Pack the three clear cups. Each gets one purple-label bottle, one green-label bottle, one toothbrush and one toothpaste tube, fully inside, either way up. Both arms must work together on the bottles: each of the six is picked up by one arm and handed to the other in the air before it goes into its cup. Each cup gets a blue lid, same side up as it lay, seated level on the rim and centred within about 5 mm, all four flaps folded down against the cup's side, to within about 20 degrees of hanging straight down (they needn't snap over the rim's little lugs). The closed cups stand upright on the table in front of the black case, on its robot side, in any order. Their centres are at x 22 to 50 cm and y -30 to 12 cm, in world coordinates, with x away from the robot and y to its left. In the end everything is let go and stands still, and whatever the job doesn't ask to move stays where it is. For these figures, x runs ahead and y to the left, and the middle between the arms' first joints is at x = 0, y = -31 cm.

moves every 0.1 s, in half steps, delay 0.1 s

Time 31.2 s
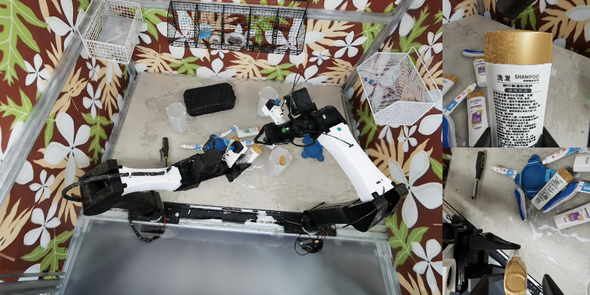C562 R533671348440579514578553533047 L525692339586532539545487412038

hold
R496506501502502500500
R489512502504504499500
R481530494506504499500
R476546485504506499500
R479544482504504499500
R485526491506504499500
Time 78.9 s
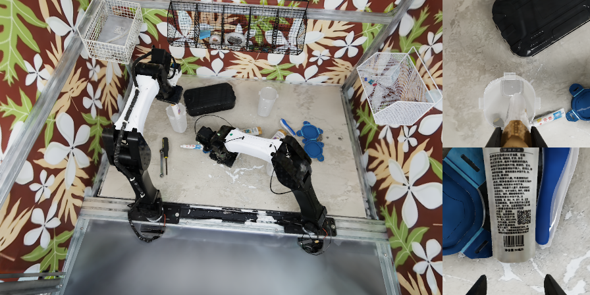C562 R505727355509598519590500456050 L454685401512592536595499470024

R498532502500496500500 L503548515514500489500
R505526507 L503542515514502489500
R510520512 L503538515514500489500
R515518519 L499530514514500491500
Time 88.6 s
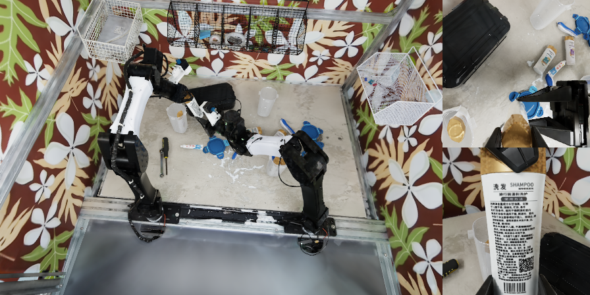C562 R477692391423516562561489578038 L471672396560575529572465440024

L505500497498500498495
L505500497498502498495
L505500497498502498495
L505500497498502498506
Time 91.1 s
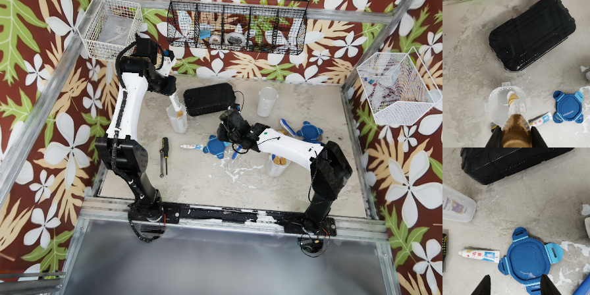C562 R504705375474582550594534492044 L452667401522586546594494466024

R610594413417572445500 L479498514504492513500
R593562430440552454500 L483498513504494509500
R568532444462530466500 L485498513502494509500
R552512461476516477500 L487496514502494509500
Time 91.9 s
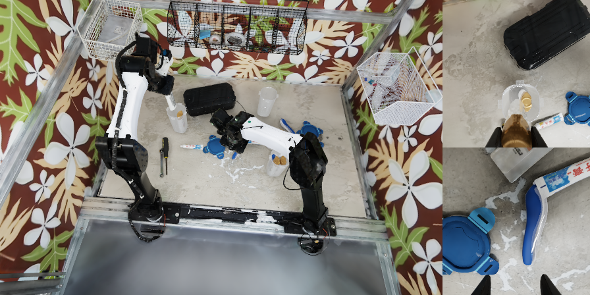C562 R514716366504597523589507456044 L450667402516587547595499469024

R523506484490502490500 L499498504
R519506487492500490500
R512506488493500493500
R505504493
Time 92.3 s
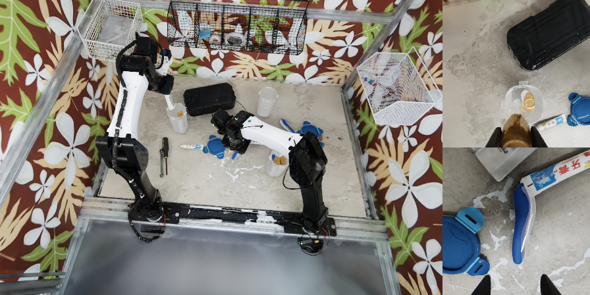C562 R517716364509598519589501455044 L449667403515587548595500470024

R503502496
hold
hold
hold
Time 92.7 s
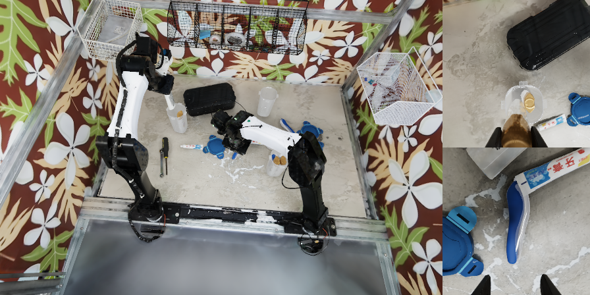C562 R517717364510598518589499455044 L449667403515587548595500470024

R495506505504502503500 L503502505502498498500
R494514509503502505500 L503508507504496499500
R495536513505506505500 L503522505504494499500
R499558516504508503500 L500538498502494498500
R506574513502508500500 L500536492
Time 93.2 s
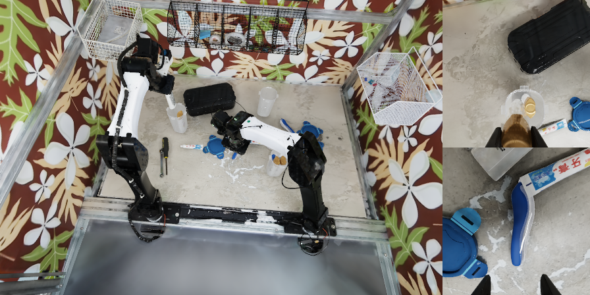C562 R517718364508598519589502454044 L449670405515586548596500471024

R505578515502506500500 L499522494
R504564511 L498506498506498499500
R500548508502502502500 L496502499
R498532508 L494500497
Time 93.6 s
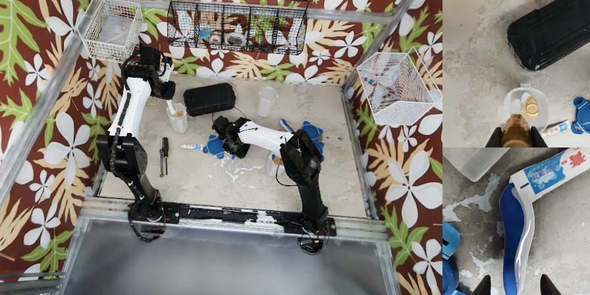C562 R518729365510598518587500452044 L449676404514587548596499473024

R499524504 L491502494
R502520500500502500495 L493504493
R504516499500502500495 L495504493
R504514499500502498491 L495512493
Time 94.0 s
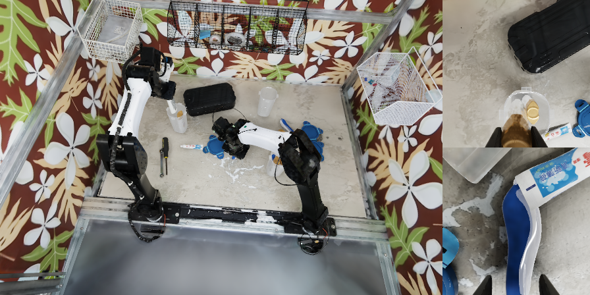C562 R518731366509598519587501451039 L449677405514586549596500473024

R504512499500500500491 L494516491
R504512499500500498491 L495518493
R504512499498500498491 L495516493506500501500
R507510497498500498491 L495520495508500502500
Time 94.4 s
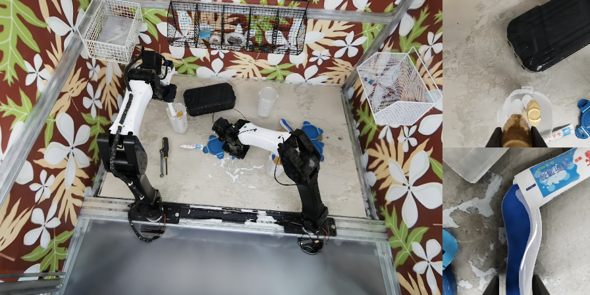C562 R518732366509598519587501451028 L449681405514587548596499473024

R507506497498500498491 L496524497508498502500
R507494495498500498491 L498534498508498502500
R509486496498500498491 L502542500509498504500
R509462498498500498495 L507550497509498506500
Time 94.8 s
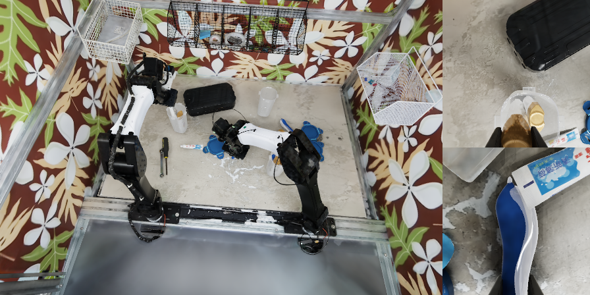C562 R518732365510598518587501451022 L449688404514587548596500473024

R508438500501498496495 L509550498511498506500
R489412516518488499495 L511542498509500504500
R465392532536478503506 L507536497509500504500
R437382543565458500500 L502520498508498502500
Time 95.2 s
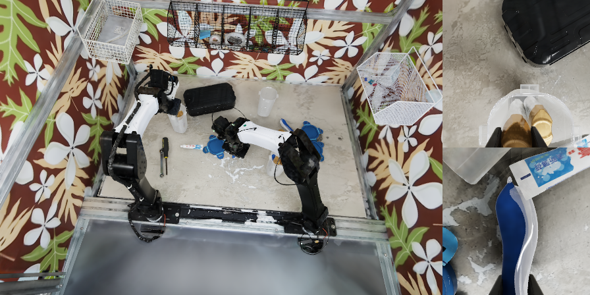C562 R518728366512597520588499453022 L450700403512587548596502473024

R405372549587442501500 L503512496506498501500
R380372552605428492500 L501500496506500501514
R373376557615426484500 L501498494504500501506
R375380565619432474500 L500498490
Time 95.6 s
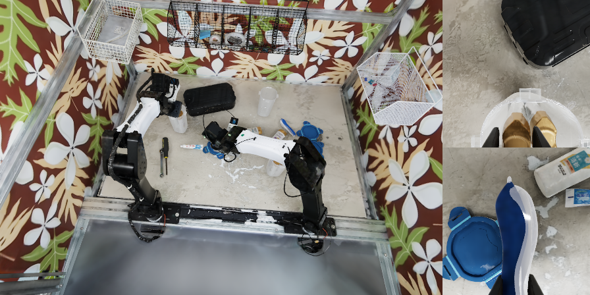C562 R503717369501582558599507488022 L450701404511585551596503473034

R377372568622440471500 L499502484
R379364566620450468500 L498498481496500501500
R381370558616460468500 L498492477
R393386547604470467500 L499474475494500501500
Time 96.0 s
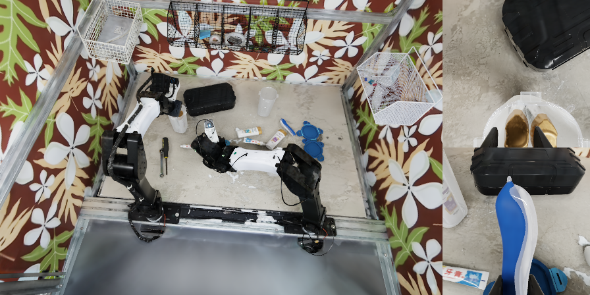C562 R487708376487549586598491520022 L450701404511585551596503473030

R406390535597478470500 L499454475494500501500
R430396523577486480500 L500432478493496497500
R446396514563492492500 L501424474491494494500
R464402507542496506500 L507426463479484480504
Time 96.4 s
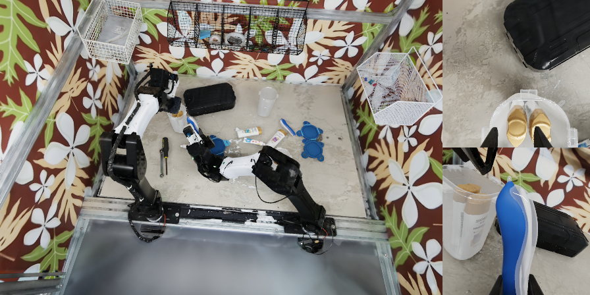C562 R474705381479515597588459525022 L450692405511585551597503474030

R477414502528498514500 L513432452470474466500
R486434497518500514500 L530436428455460447511
R489450496512500512500 L542448410439448435509
R489454494509498514500 L548468391429446437510
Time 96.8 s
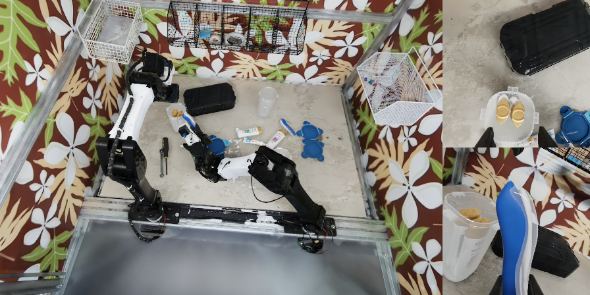C562 R472699382478507597587457522022 L454676401522585548598481489042

R487456493509498514500 L552482380425448447505
R487458493508498514500 L543500392438462463500
R487458493508498514500 L533506413451476478500
R489462496508498512500 L522510439466488487500
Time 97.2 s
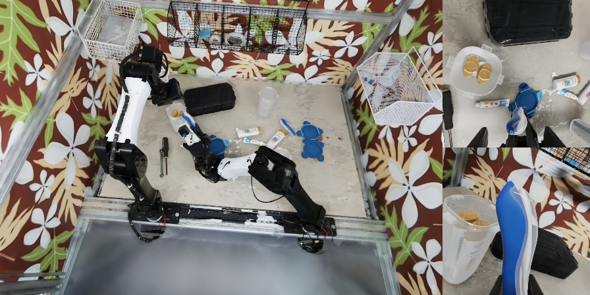C562 R472698382478505597588458522022 L460672390532589531591462516047

R493470497506500509500 L512506458479494494500
R498480500503500507500 L508506471485498495500
R500490500 L507506475488500498500
R500496500 L507506477488500498500
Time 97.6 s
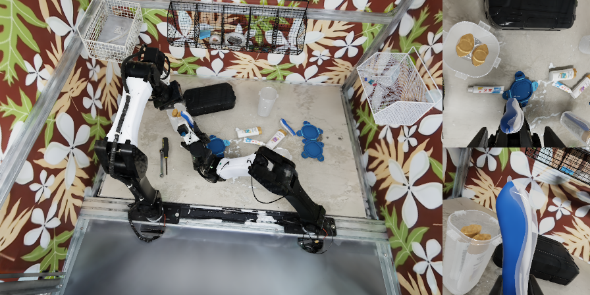C562 R471694382478502597590461522022 L461672387533590528590461520047

L505506476490500498500
L504504480492502498500
L503504486
L502502492
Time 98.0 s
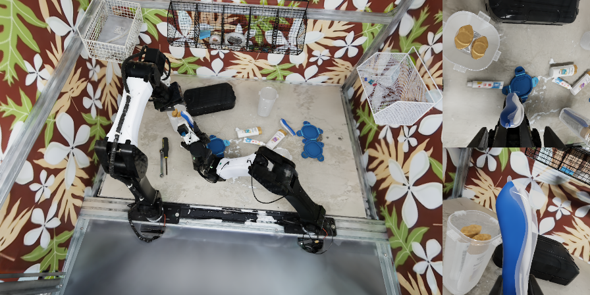C562 R471694382478502597590461521022 L461672385534591524589461522047

L501500496
hold
hold
hold
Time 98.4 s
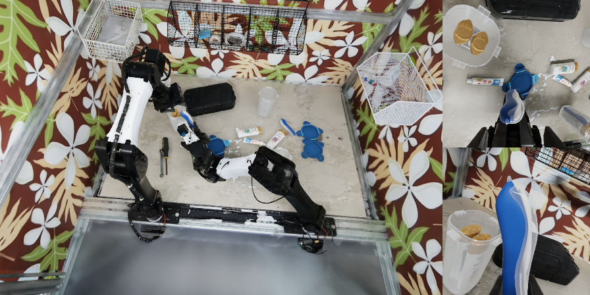C562 R471695382478502597590461522022 L462672385534591523589461522047

hold
R502496500
R502494500
R502496500
R502496500 L504510503502498498500
R502496500 L507518507505498497500
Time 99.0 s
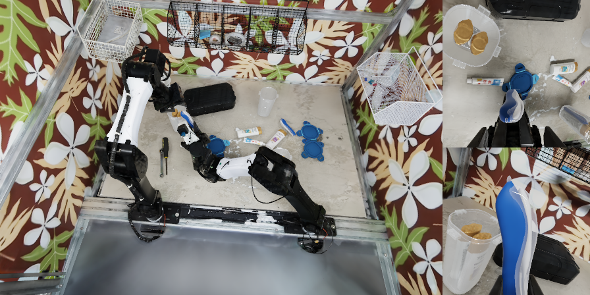C562 R471695382478503597590461522022 L462673385534591523589461522047

R502496500 L516538503
R500496500 L522548502
R500496500 L522542500503498496500
R500496500 L515528505
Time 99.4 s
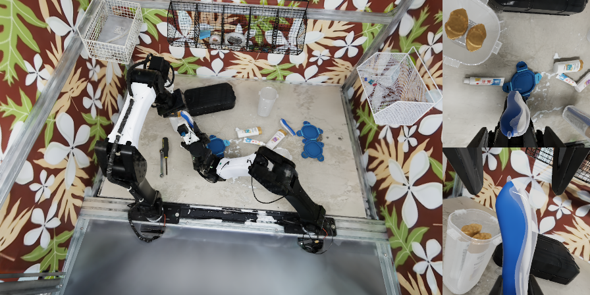C562 R471695382478503597590461522022 L464680383535591522589461522047

L508512510504496499495
L505504505504498499495
L501500504504498499491
L500500502502498500491
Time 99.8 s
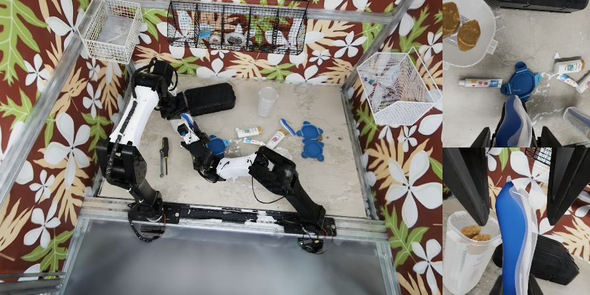C562 R471694382478502597590461522022 L466682383535591522589460521039

L498500502502498500491
L498500502502498500491
L498500502502498500491
L498500502502498500491
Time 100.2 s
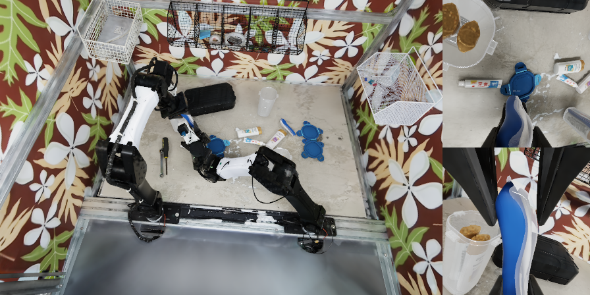C562 R471694382478502598590462521022 L466682383535591523589460521027

L498500502502498500491
L498500502500498500491
L498500502500498500495
L498500502500498500495
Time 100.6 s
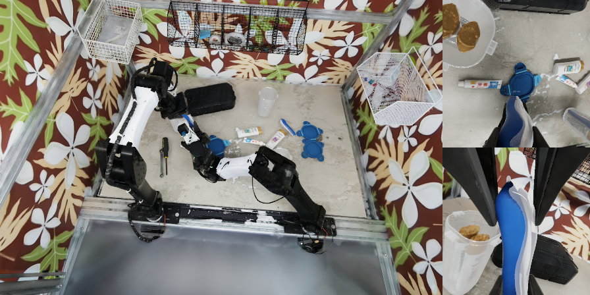C562 R471694382478502598590462521022 L466682383535591523589460521026

L498500502500498500495
R500502500500500498522 L498500502500498500506
R500500500500500498522
R500500500500500500514
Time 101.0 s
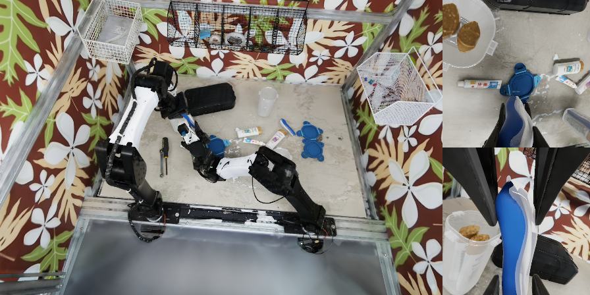C562 R471694382478502598590462521042 L466682383536591523589459522026

R502500500
R504500491
R506500479
R508508457497496495500 L498500498500502502500
R508518436494490491500 L499502496499504504500
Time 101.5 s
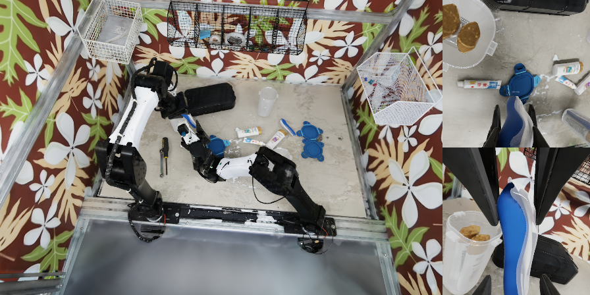C562 R471694381478502597590461522043 L466682383536590523589459522026

R506532438482476478500 L489494506504512509500
R504542450472462468500 L480486519509520516500
R503558476456444455500 L462462550521536530500
R500576490443430446500 L446448581528548542500
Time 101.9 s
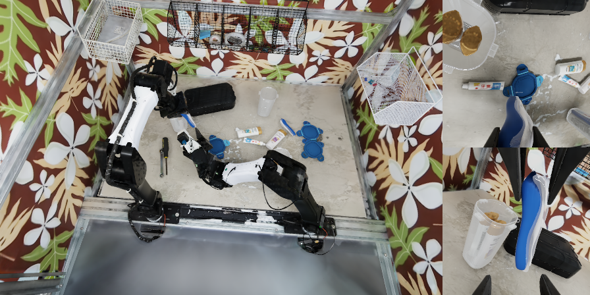C562 R470694370462514591579455540043 L464679385533591526592463513026

R500598500430420442500 L431456603530558555500
R502618498422414438500 L427470604526562564500
R495618483415408445500 L442494578515554558500
R495616464412404450500 L455508554509542549500
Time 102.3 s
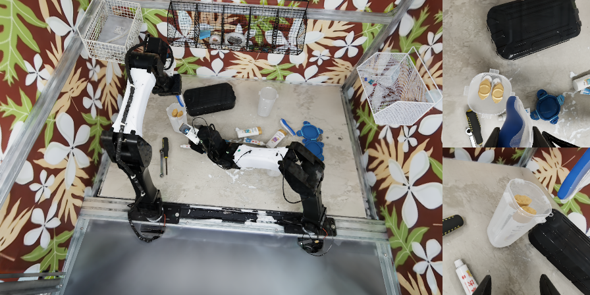C562 R471698376443545569553456572043 L457669401520591537598484487026

R497624453410410458500 L471518525500526531500
R509646443408416458500 L481516513497514516500
R519644443424438463500 L488512510497506507500
R522618451441458470500 L492512511497502506500
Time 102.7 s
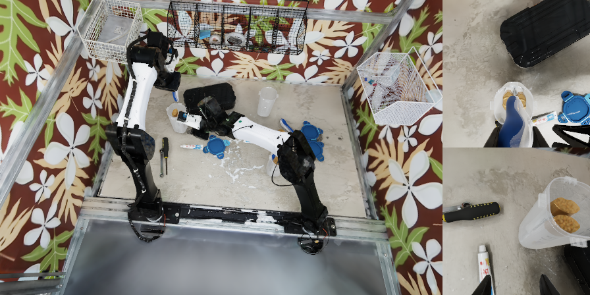C562 R467705380432571521511482598043 L454669405512591539596498473026

R523588454459474478500 L492514511
R517562465472484484500 L494514511
R514554470480490490500 L494514511
R510552480483494491500 L494512509
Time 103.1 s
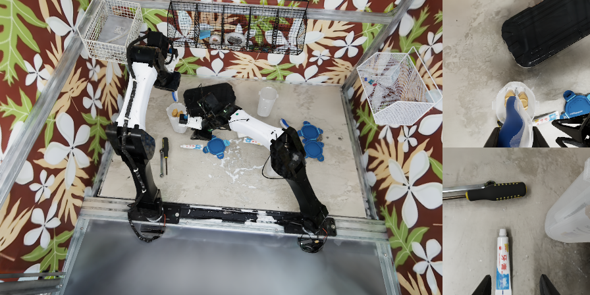C562 R469710377435576507503492600043 L453670406511592538596500473026

R509552483485496491500 L495508505
R511552486485496491500
R508548489487498491500
R507534493491498494500
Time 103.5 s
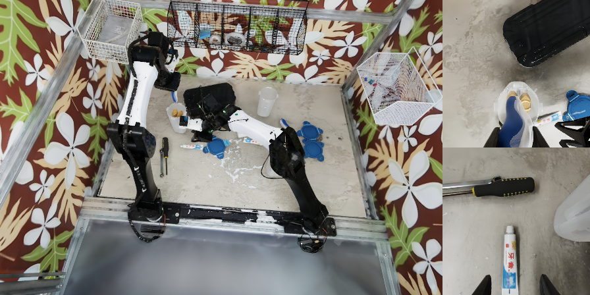C562 R470714375437578502500498600043 L453671406510592537596500473026

R503514496
hold
R498492502
R497492504
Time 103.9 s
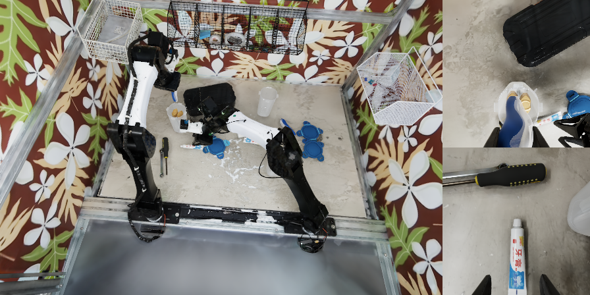C562 R470717374439579499499500600043 L453671406510592537596500473026

R497492504
R497494504
hold
hold
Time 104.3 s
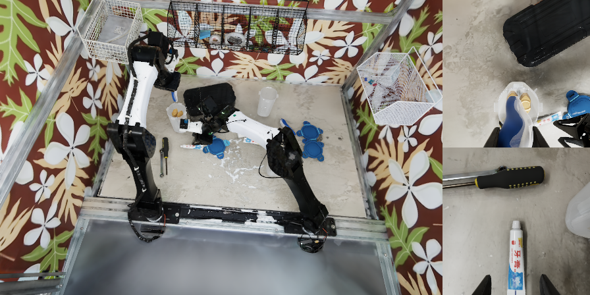C562 R470716374438579500499500600043 L453671406510592537596500473026

hold
L500506500498500500500
R500498502 L500512502
R493504503502502500500 L500526502494500499500
R487512504 L499542504492500500500
R474532507 L499552504490500500500
R466552510502504500500 L499554504492500500500
R464572505 L500542508
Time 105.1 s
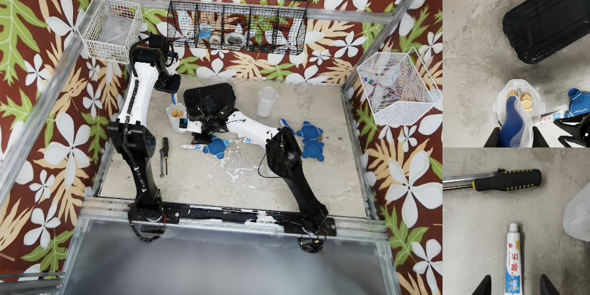C562 R468718376437578501500499600043 L452677406510594533596499473026

R468580498 L502532509
R478568498 L505516515
R488556500 L509514518
R498544502 L508514520
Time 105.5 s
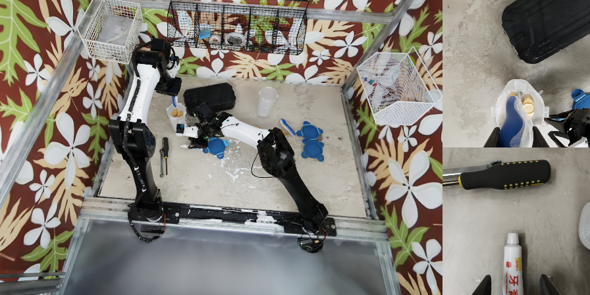C562 R464727375437577500499499600043 L452680407509594532596499474026

R500540500 L510514520
R502534498499504496500 L511516518
R505532497499504494500 L509518514
R505532495497504493495 L510528512507502497500
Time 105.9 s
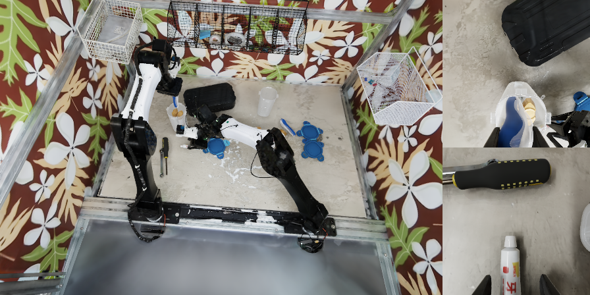C562 R464728376436577501499498600043 L452682409509594531596499474026

R505532495497504493495 L508540510
R505532495497504493494 L506544503506502499500
R505530495497504493494 L504530503513500498500
R505528495497502493494 L504528503515500499500
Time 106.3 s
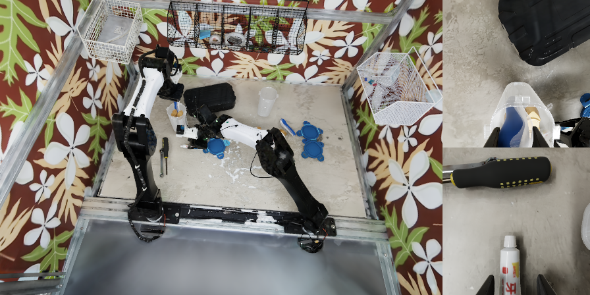C562 R464730376437577501500499600035 L452693408509596527596499474026

R505518495499502496494 L502530502515502499500
R503508496500500498494 L501530504513502498500
R501500496500500498494 L502530502511500498500
R505494495499500496494 L502516500509500498500
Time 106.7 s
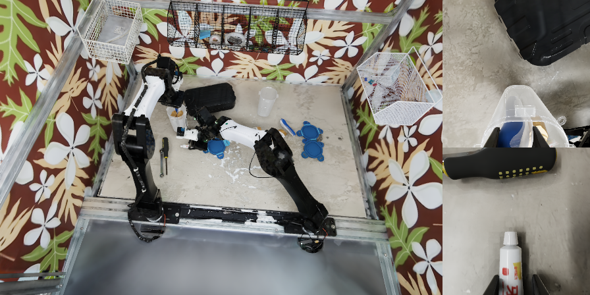C562 R464732375437578501500499600027 L452701407509595529596499473026

R509488496497500495494 L502506500508500500500
R509464496499500496494 L502492500509500498514
R509442498499498496494 L500492498506500499506
R496410509511494504494 L499492494
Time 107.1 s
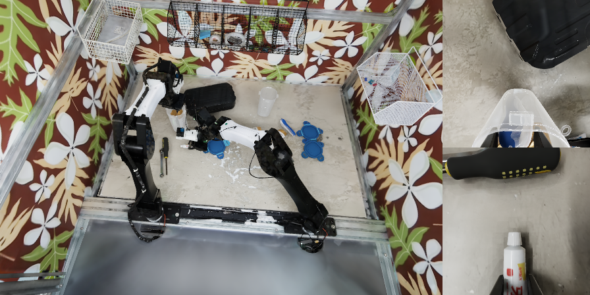C562 R465732374439579500500500600020 L452703408509595530596499473033

R479378524525486517494 L500494490500500500495
R471344535554474529495 L500486488
R468314541576464537495 L499480485
R477280546603460536507 L501460486500500500500
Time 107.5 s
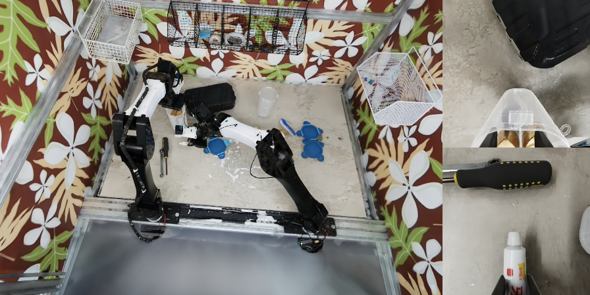C562 R463723377436577504492488599018 L452703407509595529596499473031

R482258551622462534500 L501440486500500500500
R487274569635476528500 L498418487501500494500
R490300584640490525500 L496412487500498490500
R497344591624514534500 L478410477496488477500
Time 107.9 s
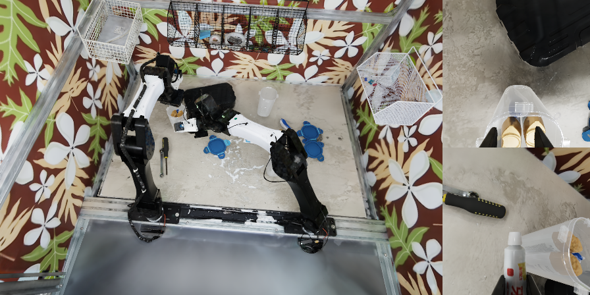C562 R462701383426562527482444581018 L452695408510595531596499474031

R504370596607530545500 L465410473491478462500
R511368590572542571500 L463404470487458442505
R513338582548546597500 L471392470485442428505
R509322571519542614500 L514396470480432415506
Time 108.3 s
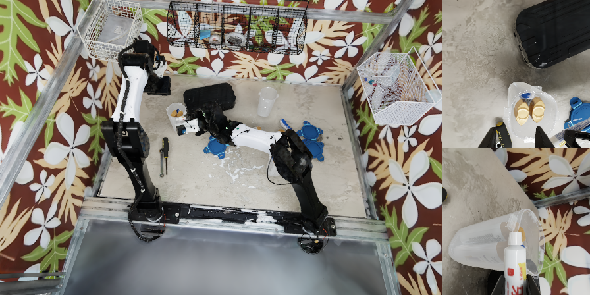C562 R463696393424535555499415553018 L443678408520591536598484489034

R511334559495534621500 L547408468473428407500
R514374541487520599500 L572438465463434405500
R514400531487512577500 L578456464459436408500
R512418523496508550500 L564472465465452428500
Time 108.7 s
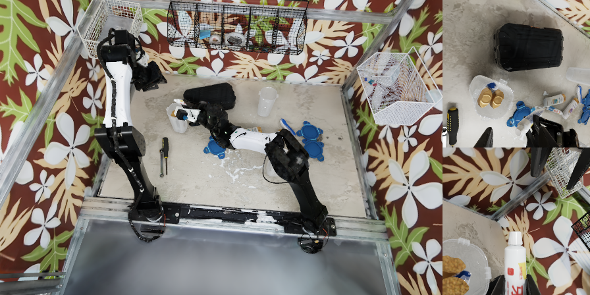C562 R462682400426501568547428552018 L446665405543581539578445529038

R511430516504506533500 L547480466473464448500
R509436514508504522500 L533476478488480467500
R509442514509504518500 L523476486496490479500
R508446514509504516500 L518480491501496486500
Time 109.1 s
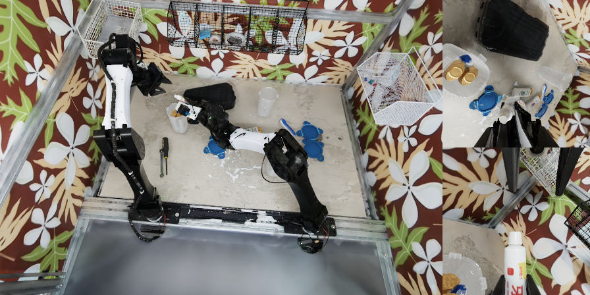C562 R462679400427497569553434553018 L450664402552577536562437547038

R508446514509504514500 L514482491502498490500
R508448514509504514500 L514484491503500493500
R508454510508502512500 L512484488503502493500
R507470505507502507500 L512486490503502494500
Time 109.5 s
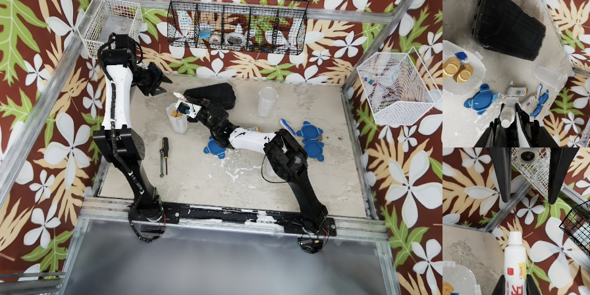C562 R462675401428492569556435551018 L451663402553576537559435548038

R504486503 L509488494
R504492503 L507496497
R502496502
hold
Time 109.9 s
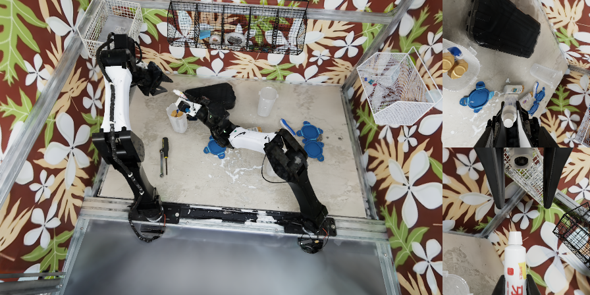C562 R462673401428490569558435550018 L452662401555575538558434547038

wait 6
L505508505
L512516511502498500500
L526528511
L539534510
L535522507504500503500
